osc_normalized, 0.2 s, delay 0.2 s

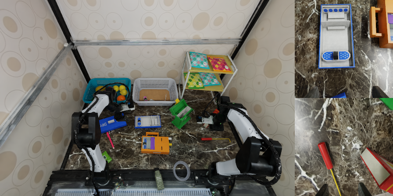R 263 -338 123, 12 3 -99, 98 -19 11, 39. L 340 186 129, -1 -64 -77, -100 -1 2, 65. Camera -122 65 875, 64 0 -77, 0 -100 0

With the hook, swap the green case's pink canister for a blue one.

[-0.014, -0.012, -0.031, -0.023, 0.024, 0.060, 0.15, 0.000, 0.000, 0.000, 0.000, 0.000, 0.000, -0.41]
